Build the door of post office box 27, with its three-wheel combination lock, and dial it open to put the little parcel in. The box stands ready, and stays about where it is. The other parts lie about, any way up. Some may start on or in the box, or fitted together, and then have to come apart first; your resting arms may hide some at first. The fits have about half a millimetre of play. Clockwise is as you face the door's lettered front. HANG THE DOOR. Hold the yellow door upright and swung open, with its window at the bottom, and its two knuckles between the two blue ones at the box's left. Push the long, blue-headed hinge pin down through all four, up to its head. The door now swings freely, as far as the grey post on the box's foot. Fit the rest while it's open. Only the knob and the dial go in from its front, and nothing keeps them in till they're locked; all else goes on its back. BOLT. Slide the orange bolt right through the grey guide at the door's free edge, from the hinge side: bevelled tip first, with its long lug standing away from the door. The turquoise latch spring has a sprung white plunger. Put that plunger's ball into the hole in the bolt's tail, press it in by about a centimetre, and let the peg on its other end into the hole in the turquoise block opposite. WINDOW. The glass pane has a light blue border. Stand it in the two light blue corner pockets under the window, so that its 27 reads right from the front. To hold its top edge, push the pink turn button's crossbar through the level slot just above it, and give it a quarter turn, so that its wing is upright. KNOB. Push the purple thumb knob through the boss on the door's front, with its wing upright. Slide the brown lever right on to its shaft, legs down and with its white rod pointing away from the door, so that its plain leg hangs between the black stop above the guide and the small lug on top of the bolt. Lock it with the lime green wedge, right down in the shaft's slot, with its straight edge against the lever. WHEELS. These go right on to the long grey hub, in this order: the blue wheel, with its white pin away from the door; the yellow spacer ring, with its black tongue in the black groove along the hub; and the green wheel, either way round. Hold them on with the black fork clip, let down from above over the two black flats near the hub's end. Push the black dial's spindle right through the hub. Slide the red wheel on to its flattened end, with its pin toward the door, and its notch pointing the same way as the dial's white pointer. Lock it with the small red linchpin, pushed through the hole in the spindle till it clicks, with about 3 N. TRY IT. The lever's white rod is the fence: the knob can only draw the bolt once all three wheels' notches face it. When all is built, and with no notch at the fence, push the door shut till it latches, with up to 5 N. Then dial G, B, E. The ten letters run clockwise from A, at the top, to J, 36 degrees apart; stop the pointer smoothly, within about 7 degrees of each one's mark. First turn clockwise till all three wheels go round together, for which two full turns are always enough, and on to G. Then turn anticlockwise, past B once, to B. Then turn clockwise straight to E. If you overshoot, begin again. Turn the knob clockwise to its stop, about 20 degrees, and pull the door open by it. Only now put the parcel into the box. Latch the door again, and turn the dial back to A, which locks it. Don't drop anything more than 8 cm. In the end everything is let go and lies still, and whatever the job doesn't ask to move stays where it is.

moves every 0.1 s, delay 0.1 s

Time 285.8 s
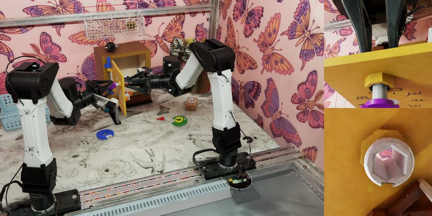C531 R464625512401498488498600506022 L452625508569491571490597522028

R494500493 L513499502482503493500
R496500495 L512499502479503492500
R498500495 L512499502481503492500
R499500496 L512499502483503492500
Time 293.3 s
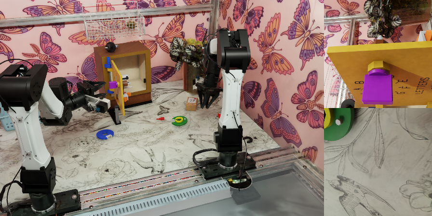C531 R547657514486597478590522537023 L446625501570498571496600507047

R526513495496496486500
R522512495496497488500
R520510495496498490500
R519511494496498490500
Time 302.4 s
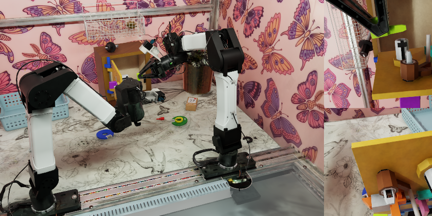C531 R477618512410535475477510597009 L470617491481497598486599500047

R483473498505492515491
R486474498504493513491
R490478499503494511491
R492481499502495509491
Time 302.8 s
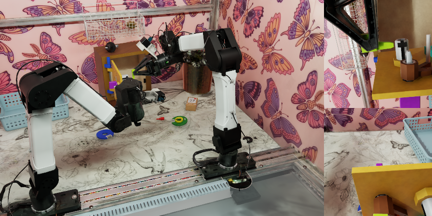C531 R472614512408527471471503596009 L470617491481497598486599500047

R495483498502496507491
R496483498502496506491
R494486498502496506491
R492489497502496506491
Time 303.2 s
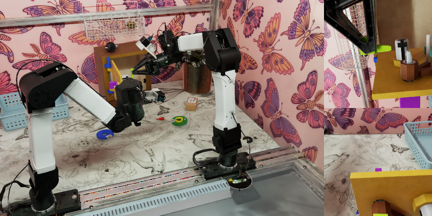C531 R471614513408526470470502595009 L470617491481497598486599500047

R492495495501497505491
R492499496501498504491
R493503496500499503491
R494503497
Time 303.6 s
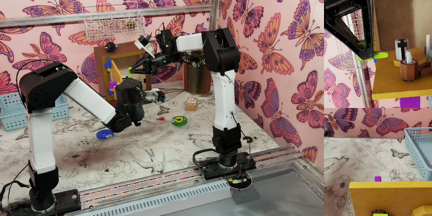C531 R469614512408524469468500595009 L470617491481497598486599500047

R494502497
R494501497
R495501497
R497500498
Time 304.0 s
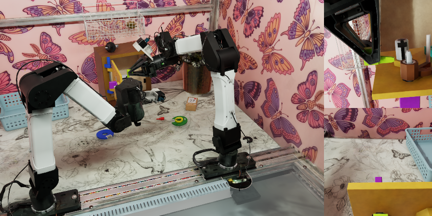C531 R468615511408523469468501595009 L470617491481497598486599500047

R498498499
R499498499
hold
hold
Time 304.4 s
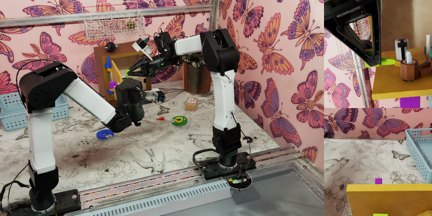C531 R467615511408523469468500595009 L470617491481497598486599500047

hold
R500499499
R500498499
R500498499
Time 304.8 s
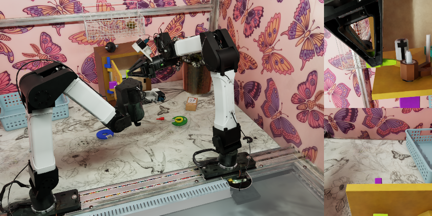C531 R467615511408523469468500595009 L470617491481497598486599500047

R500498499
R500498499
R500498499
R501498499
R501498499
R500498499
R500498499
R500498499
R501498499
R501498499
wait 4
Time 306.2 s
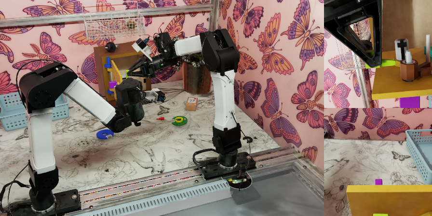C531 R467615511408522469468500595009 L470617491481497598486599500047

hold
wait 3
R501502501
R502504502
R502506503
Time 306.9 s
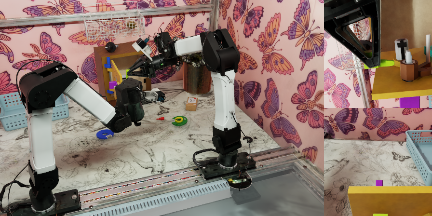C531 R467615511408522469468500595009 L470617491481497598486599500047

R502509503
R502509502
R502510503
R501510504
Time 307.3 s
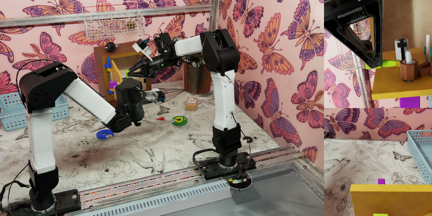C531 R467615510408522468467499594009 L470617491481497598486599500047

R501509504
R501509504
R501508505
R501507505
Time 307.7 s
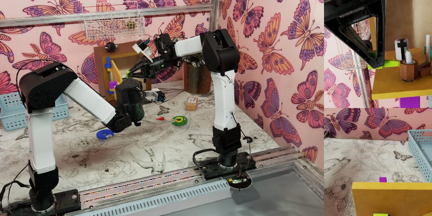C531 R467616510408522468467499594009 L470617491481497598486599500047

R501507505
R501507505
R500507505
R500508504
R499509502
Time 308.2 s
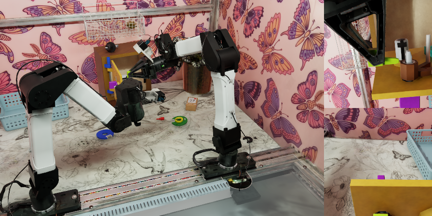C531 R468616511408522468467499594009 L470617491481497598486599500047

R499508502
R499506501500499500491
R499504501
R499505502
